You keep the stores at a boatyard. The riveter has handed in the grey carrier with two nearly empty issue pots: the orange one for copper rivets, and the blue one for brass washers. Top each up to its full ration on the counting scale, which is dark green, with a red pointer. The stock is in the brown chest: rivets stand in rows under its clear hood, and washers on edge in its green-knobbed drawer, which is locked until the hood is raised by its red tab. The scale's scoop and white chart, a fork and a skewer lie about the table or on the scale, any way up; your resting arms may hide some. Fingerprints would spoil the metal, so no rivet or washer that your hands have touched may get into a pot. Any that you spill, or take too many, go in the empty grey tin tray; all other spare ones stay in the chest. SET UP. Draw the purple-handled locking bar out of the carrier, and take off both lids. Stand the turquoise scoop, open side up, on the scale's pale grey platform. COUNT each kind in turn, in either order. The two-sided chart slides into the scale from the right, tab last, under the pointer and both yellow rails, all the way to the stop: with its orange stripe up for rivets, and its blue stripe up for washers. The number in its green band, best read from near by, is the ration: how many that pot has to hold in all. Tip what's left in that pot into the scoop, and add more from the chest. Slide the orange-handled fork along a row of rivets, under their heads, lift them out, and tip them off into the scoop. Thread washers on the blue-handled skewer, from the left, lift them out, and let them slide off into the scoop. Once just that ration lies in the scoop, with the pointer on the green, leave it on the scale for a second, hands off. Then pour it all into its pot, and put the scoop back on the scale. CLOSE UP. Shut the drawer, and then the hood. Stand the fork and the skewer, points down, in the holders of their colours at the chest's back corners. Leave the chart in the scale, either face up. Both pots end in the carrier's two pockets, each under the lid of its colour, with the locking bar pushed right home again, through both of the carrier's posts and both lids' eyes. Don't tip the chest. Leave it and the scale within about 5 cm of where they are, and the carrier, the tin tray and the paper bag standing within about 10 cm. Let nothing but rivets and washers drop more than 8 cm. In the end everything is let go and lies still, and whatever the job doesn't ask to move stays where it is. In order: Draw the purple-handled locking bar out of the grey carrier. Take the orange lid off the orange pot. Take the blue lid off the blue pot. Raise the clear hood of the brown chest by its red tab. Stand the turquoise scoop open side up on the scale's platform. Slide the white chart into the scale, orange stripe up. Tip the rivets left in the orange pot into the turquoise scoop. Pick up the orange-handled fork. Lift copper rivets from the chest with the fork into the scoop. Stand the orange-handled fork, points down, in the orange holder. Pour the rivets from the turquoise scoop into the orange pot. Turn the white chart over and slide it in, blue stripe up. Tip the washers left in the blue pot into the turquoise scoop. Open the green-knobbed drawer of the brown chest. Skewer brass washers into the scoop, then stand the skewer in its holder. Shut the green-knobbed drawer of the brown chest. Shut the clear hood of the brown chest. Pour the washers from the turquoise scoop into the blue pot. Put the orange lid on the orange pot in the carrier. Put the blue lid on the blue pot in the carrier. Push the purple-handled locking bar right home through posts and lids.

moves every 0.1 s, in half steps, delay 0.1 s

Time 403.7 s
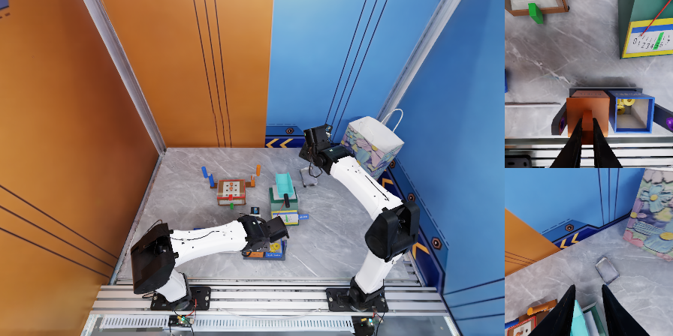C550 R559656403513564576591523465035 L502698323500594534600501497012

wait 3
L502500498
L503498495
L504498497
L504498497
L504498499
L504498499
L504498499
L504498499
L504498501
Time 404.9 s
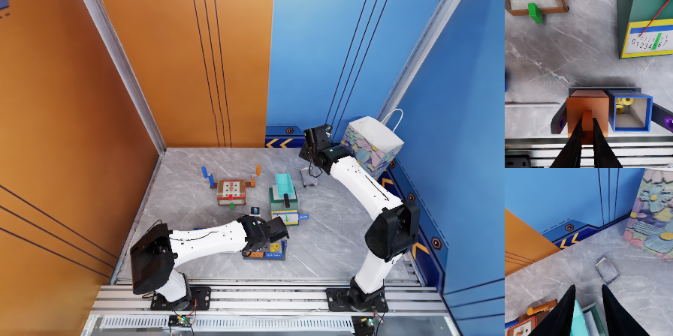C550 R559656403513564576591523465035 L502697323501594534600500497012

L502498502
L502498502
L502498502
hold
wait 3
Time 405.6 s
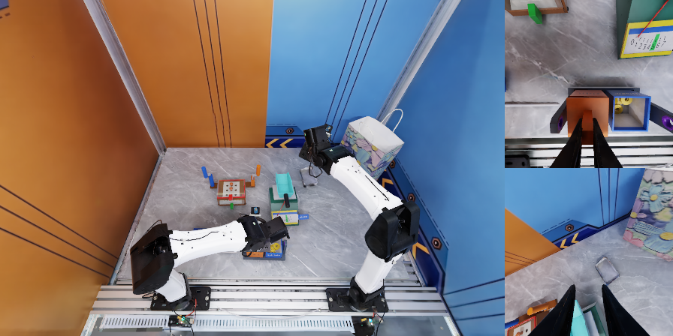C550 R559656403513564576591523465035 L502697323501594534600500498012

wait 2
L500504500
L500506500
L500508500
L498510500
L498512500
L498516500
L500518500
L500522500
L498522498
L495522497
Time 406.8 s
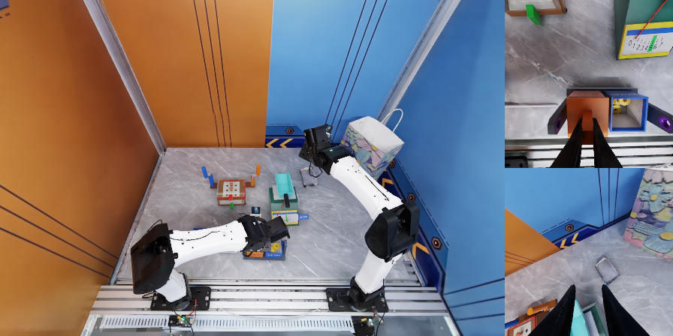C550 R559656403513564576591523465035 L503697323502594535600499498012

L493520497
L491520498
L491520498
L491520496497502505490
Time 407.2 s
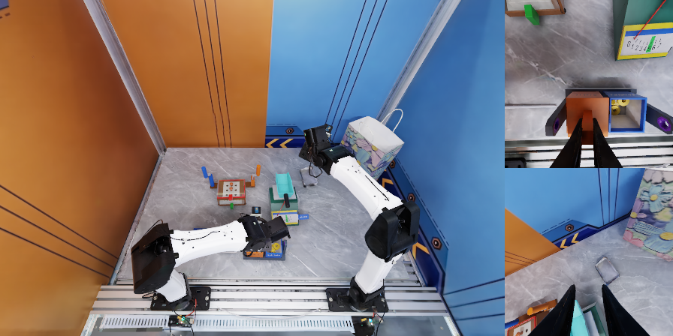C550 R559656403513564576591523465035 L503697323502594535600498498012

L493518495
L493516495
L493516495
L493516495
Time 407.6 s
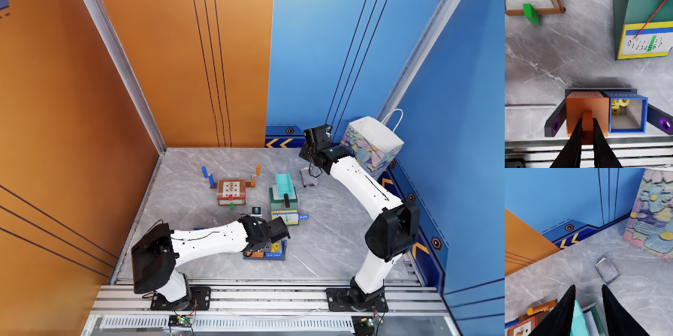C550 R559656403513564576591523465035 L504698323503594535600498497012

L493516495
L491508496
L491500498
L489494496
L489486496
L491486496
L491486496
L491486498
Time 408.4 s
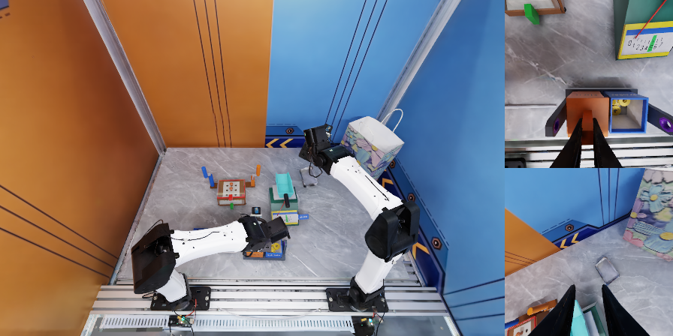C550 R559656403513564576591523465035 L503698323502594535600499497012

L491486498
L491488498
L493486497
L496486499
L504486501
L507490503
